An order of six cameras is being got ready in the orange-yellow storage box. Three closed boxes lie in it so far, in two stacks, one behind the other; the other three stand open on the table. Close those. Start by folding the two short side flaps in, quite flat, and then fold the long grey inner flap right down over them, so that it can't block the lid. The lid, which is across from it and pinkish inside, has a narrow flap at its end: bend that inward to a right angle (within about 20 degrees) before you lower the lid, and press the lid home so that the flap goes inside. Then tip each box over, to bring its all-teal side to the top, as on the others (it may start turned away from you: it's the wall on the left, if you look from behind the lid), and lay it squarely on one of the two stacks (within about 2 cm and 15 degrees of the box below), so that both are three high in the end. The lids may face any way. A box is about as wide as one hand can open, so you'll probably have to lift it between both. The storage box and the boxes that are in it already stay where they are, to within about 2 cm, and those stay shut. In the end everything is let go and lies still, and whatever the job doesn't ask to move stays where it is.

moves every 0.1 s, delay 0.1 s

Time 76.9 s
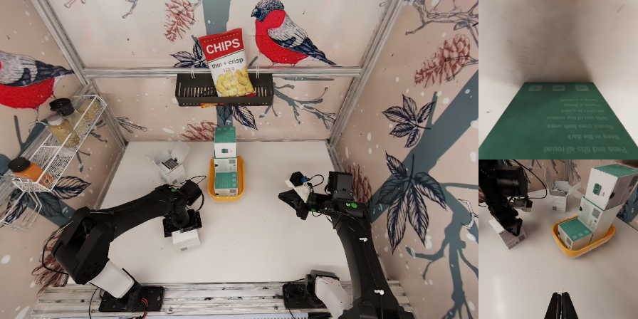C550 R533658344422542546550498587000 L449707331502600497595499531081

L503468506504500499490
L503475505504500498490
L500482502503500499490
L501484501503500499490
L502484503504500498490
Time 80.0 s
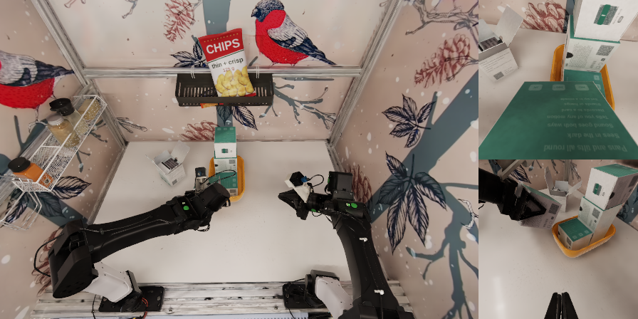C550 R533658344422542546550498587000 L473674358499555584599490508082

L522486535533498500490
L521484534533498498490
L520483534532498497490
L517483531530498496490
L511481523524498495490
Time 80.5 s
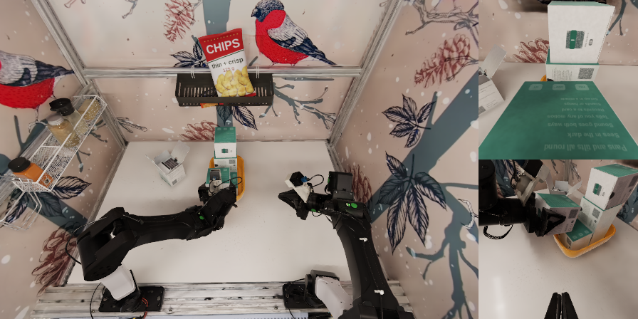C550 R533658344422542546550498587000 L482678369499528596600496502082

L504482519520498495490
L501484515516497496490
L500491513513497497490
L501496511511498498490
L502494510510499497490
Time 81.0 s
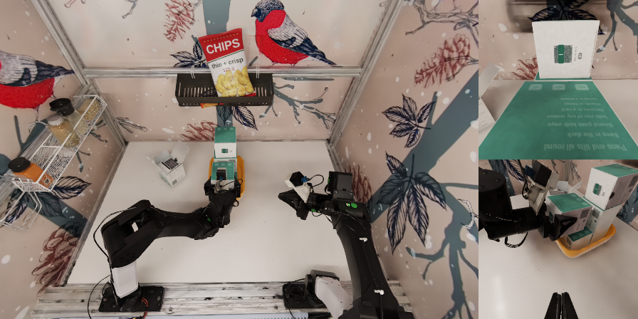C550 R533658344422542546550498587000 L485679375499514599600500501081

L502491510510499496490
L502490510510499496490
L503490510510499495490
L503490509509499495490
L502488506508499494490
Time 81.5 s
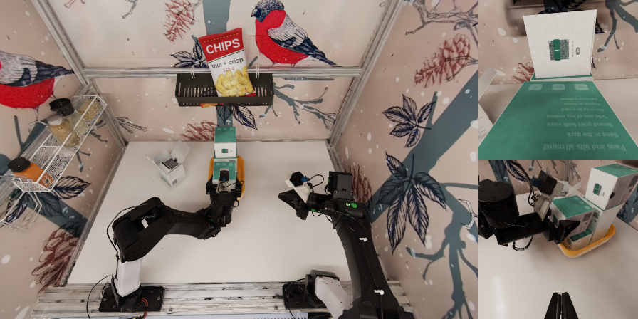C550 R533658344422542546550498587000 L486681378498510599600505502082

L501487504508499493490
L500487504507499493490
L500488503507500493490
L500489503506500493490
L500490503506500494490
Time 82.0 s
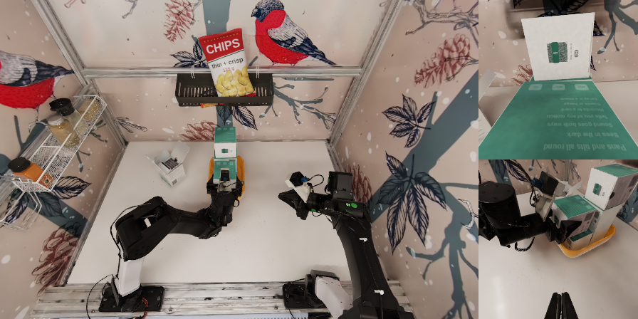C550 R533658344422542546550498587000 L486681379498509600600505502082

L500490502505500494490
L501491501504500495490
L501491500503500495490
L501493500502500497490
L500496500
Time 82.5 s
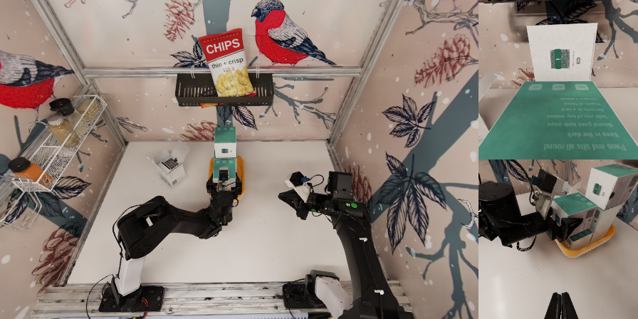C550 R533658344422542546550498587000 L486679379497505600600501503082

hold
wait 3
L501503503
L502507506
L502510509
L502514511
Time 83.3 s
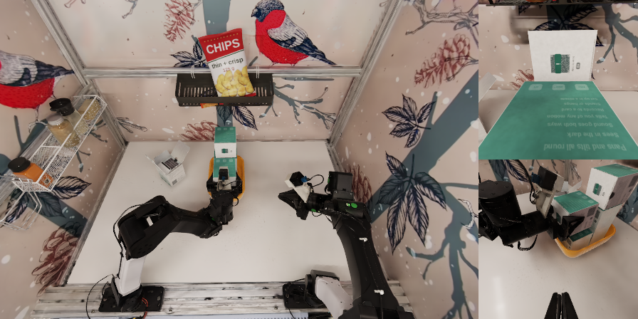C550 R533658344422542546550498587000 L486678380497503600600499503082

L501515508
L502514504
L503512501
L503512500
L502516500498502502490
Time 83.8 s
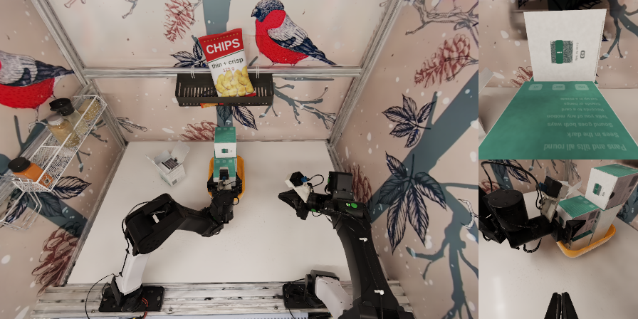C550 R533658344422542546550498587000 L486682383495504600600500505082

L502520499496502504490
L501523498494502506514
L500526498493502508506
L498538495488502515505
L496550493483502521500
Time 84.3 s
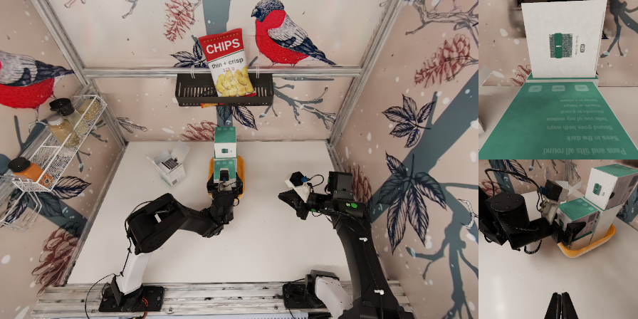C550 R533658344422542546550498587000 L486684383496504600600501504087

L494557491479503528500
L492562489475503534500
L492558488475503531500
L491556488475503529500
L491551488478503524500
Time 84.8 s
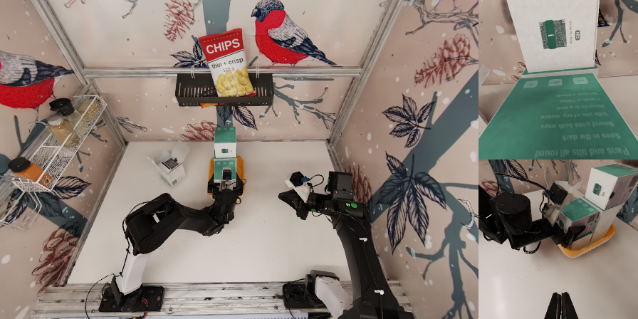C550 R533658344422542546550498587000 L486687383495511599599510504088

L492547489480502520500
L495529492487502511500
L497511496494502504500
L498506496500502498500
L499500497505501492500
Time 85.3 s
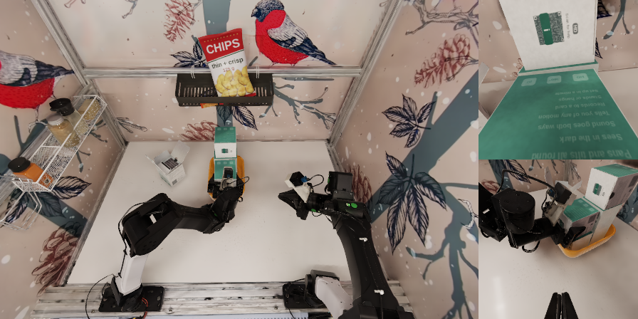C550 R533658344422542546550498587000 L486687383494516599599512504088

L499492497509502490500
L500486498512501489500
L499496498508501494500
L499508497
L499517496498502504500
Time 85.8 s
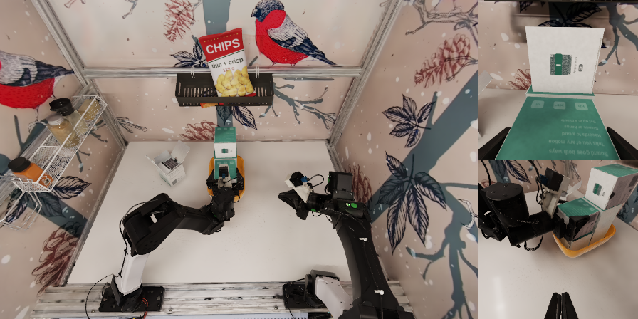C550 R533658344422542546550498587000 L487679384495502600600495505088

L499517496497502505500
L499518496496502506500
L500519497496502506500
L500519497496501506500
L500518498495501506500
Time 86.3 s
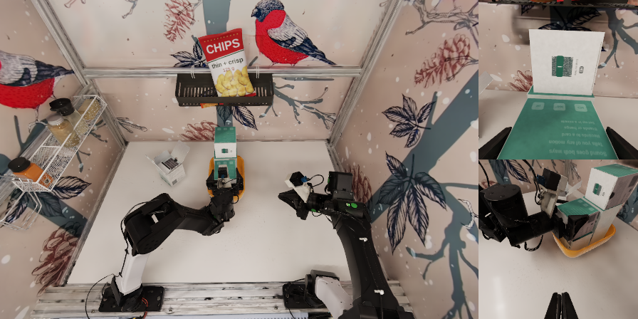C550 R533658344422542546550498587000 L486679383496501600600494504088

L500515498496501505500
L500511499497500504500
L500507500498500503500
L500505500
hold
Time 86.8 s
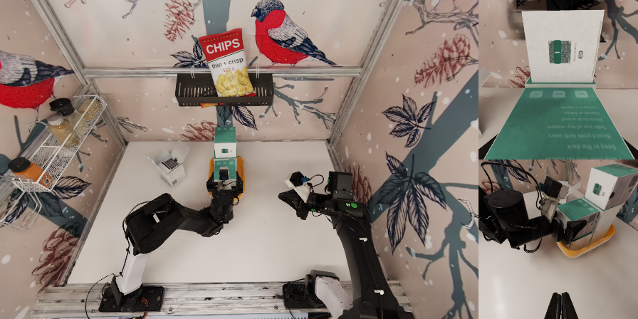C550 R533658344422542546550498587000 L486683383497504600600499503088

hold
hold
L499498500
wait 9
L500495500500500500500
L500491500499500501500
L500480500
L500469500
L500458500
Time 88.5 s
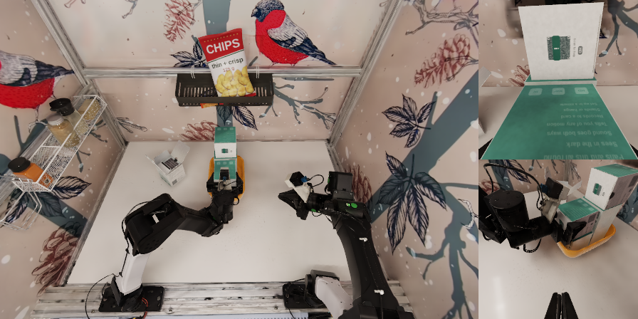C550 R533658344422542546550498587000 L486683383497506600600502503088

L501449501
L501440502503499496500
L502434502504499494500
L501438491504499495500
L501450479
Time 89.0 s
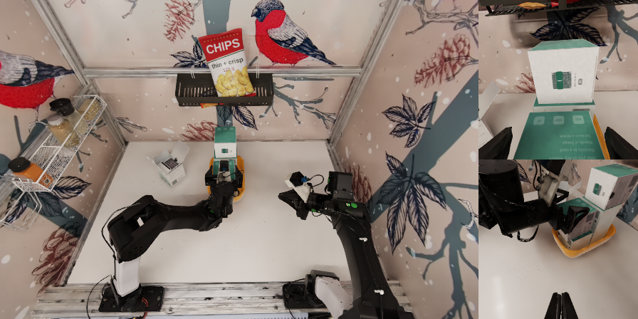C550 R533658344422542546550498587000 L486672383496508600600504504088

L487476482497495498460
L473494489493492496460
L464508498491490495460
L456514502490487492475
L454514503490486490484
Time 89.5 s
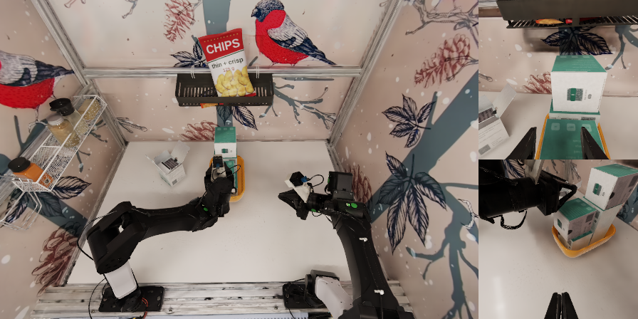C550 R533658344422542546550498587000 L480663378490511599599500510034

L458510501491488490500
L457510500492487489500
L455511500492486488500
L459511499493487489500
L458511499493486489500
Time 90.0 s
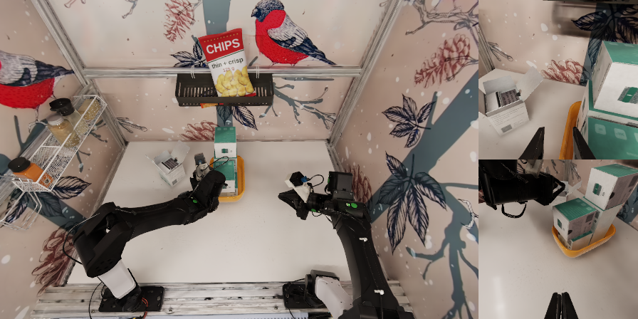C550 R533658344422542546550498587000 L464668380475524594596493527025

L458510499494486488500
L462508499494487488500
L460506500495486488500
L460505501495486487500
L465501502497487488500
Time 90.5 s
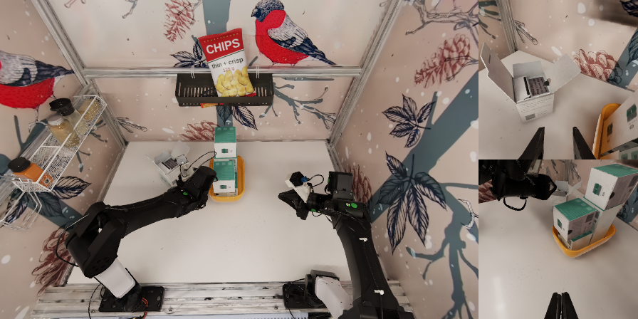C550 R533658344422542546550498587000 L447675381461535585588488545025

L464500502497486487500
L466499502498486488500
L467499502498486489500
L478497501499490491500
L483498501500492492500
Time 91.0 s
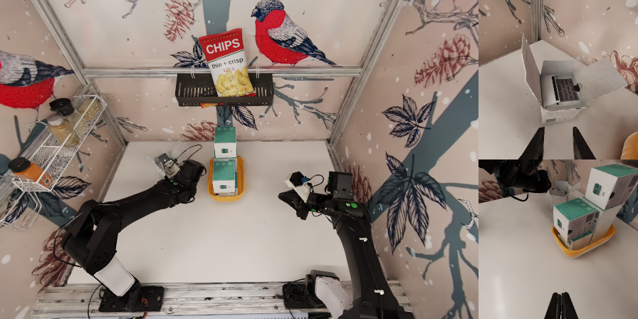C550 R533658344422542546550498587000 L432678382450544575577482562025

L485498502500493493500
L484498503501492494500
L485497504501493495500
L489497504501494495500
L491498504500495496500
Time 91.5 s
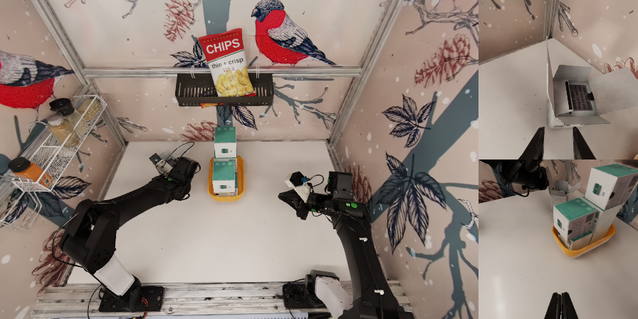C550 R533658344422542546550498587000 L426679383446547570570478568025

L491498504500495496500
L491500504500495497500
L491501503500495497500
L494500503500496497500
L497499503500497497500
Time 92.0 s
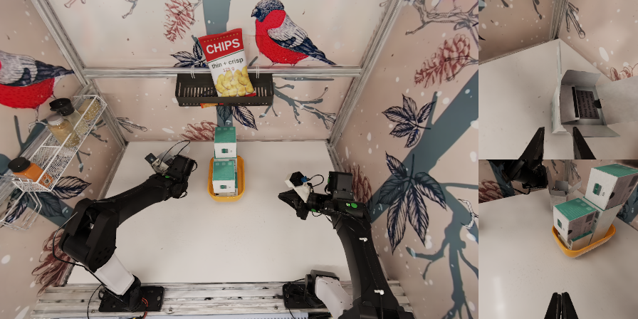C550 R533658344422542546550498587000 L422679383444548567566477572025

L499497503
L500498503
L500498502
L500498503
L499498502
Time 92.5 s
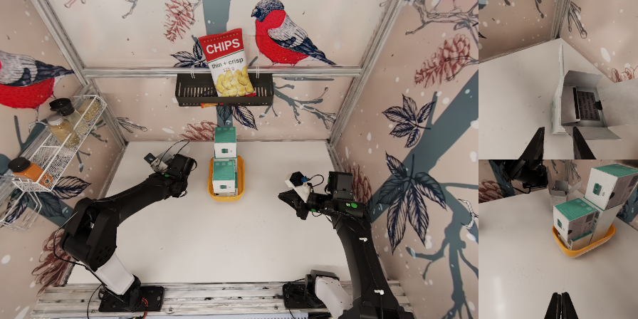C550 R533658344422542546550498587000 L422679384444549567564476572025

hold
hold
hold
hold
hold
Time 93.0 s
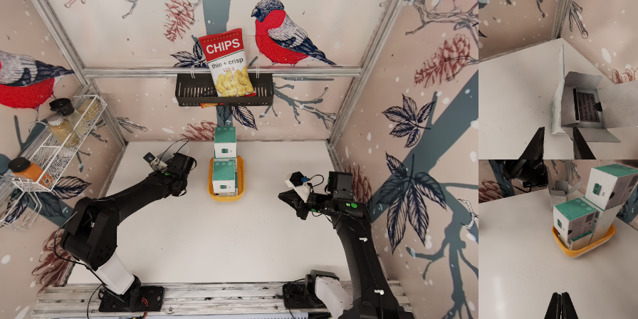C550 R533658344422542546550498587000 L422679384444550566564475573025

hold
L496503510501501500500
L492507519503501499500
L486511524
L484513525502502500500
L490509517501503501500
L495506509499503502500
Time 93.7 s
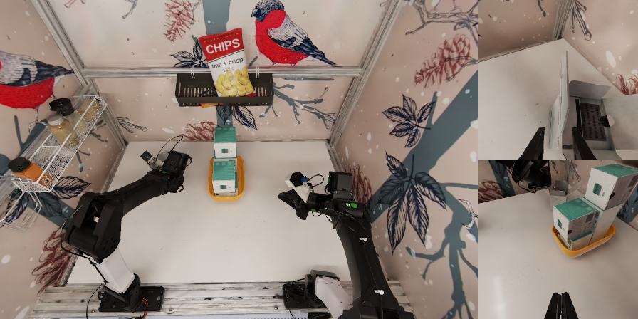C550 R533658344422542546550498587000 L416683390443550565562474574025

L500503504499503502500
L501502502499502502500
L501502501
L501502501
L501501501501502501476
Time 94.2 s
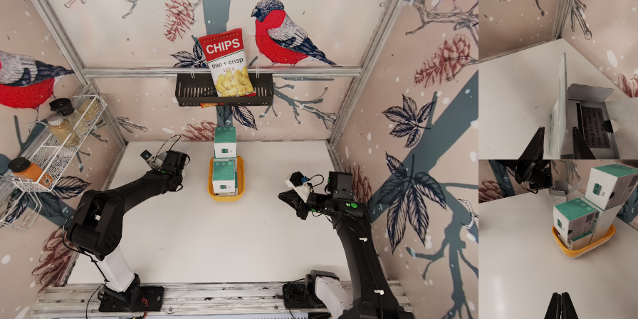C550 R533658344422542546550498587000 L415684391443550565563475574025

L501500501501502501476
L501501500500501501491
hold
hold
hold
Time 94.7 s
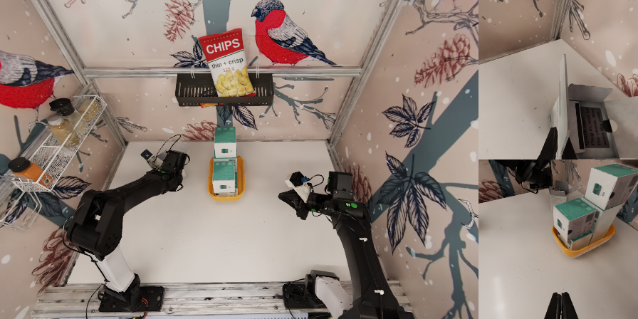C550 R533658344422542546550498587000 L415684392443549566564475573002

hold
hold
L500500496501503499499
L500500493501506499499
L499499489501508499499
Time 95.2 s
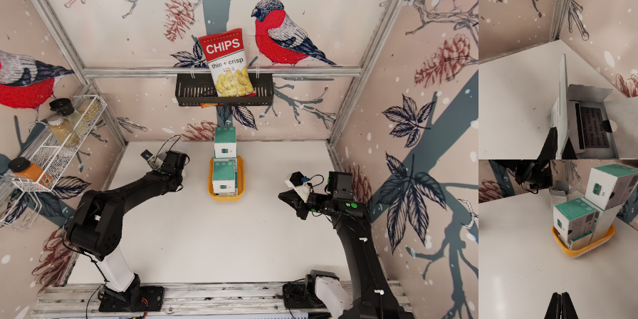C550 R533658344422542546550498587000 L415684392444548568564474572002

L498499487498509500499
L497498486497510500499
L498498485497510500499
L497498483497512501499
L497498481497513501499
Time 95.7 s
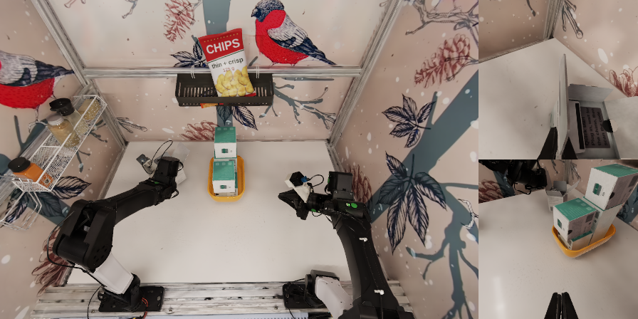C550 R533658344422542546550498587000 L414684387451547574570471565002

L497498480497514501499
L497497480497514501499
L498497481498514501499
L498497481498515502499
L498498482498515502499
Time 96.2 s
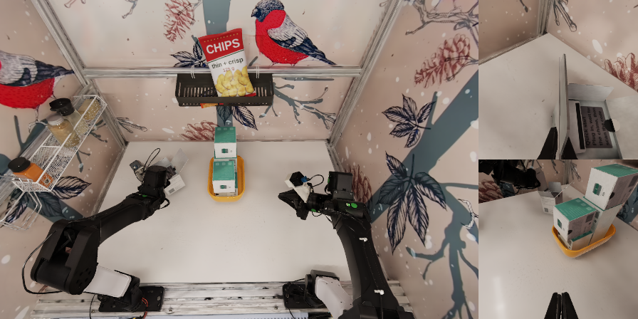C550 R533658344422542546550498587000 L412684379462548579579472555002

L499498482498515502499
L499498481498515501499
L500499481498515501499
L500500480498515501499
L500500481498515501499
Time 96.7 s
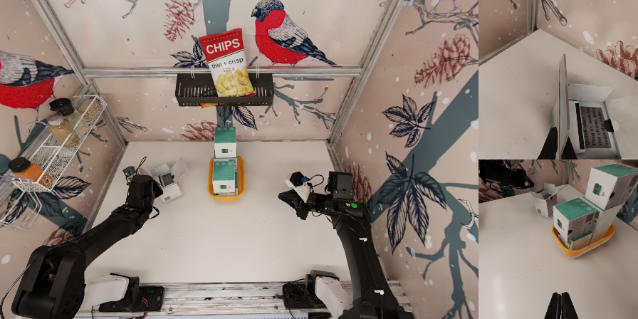C550 R533658344422542546550498587000 L410684371475549584587472542002

L500500480498515502499
L500500480497515502499
L501500482498513502499
L502500485498512501499
L502499488499510501499
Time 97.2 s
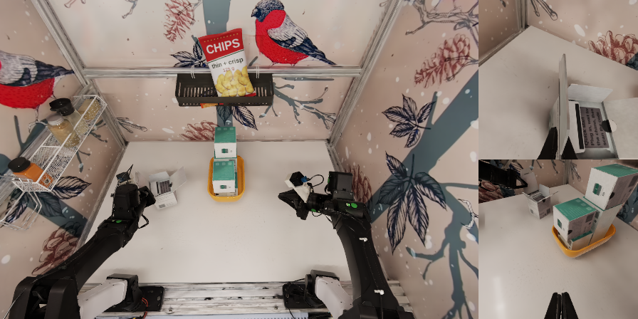C550 R533658344422542546550498587000 L408684364486549586592474530002

L501498491499508501499
L502498494499506501499
L503498496499504501499
L503499497499503500499
L502498497
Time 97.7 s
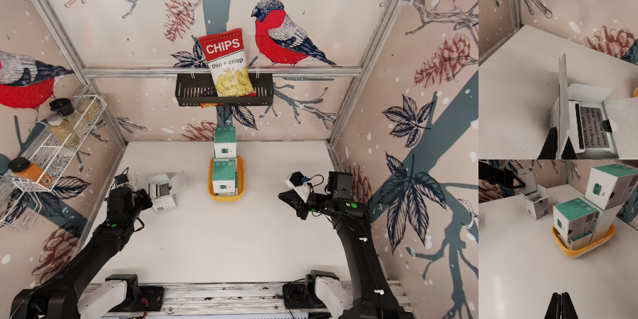C550 R533658344422542546550498587000 L407684362490549587594475525002

L502498497
L502498497
L502500497500501500521
L501502498500501500521
L501502496499501500516
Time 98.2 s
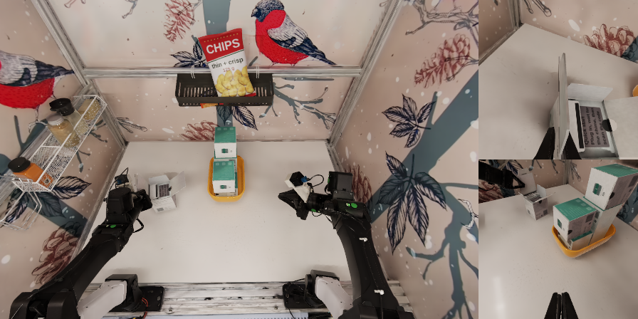C550 R533658344422542546550498587000 L407684361491550586594475524006

L501500494
L501495488499499500500
L501493484
L500494485
L501490483500499500500
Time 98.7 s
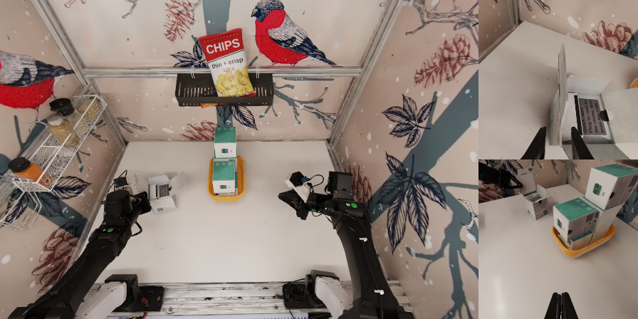C550 R533658344422542546550498587000 L408683357492550586594476523022

L502486480501499500500
L502488484
L500492492
L499500498
hold
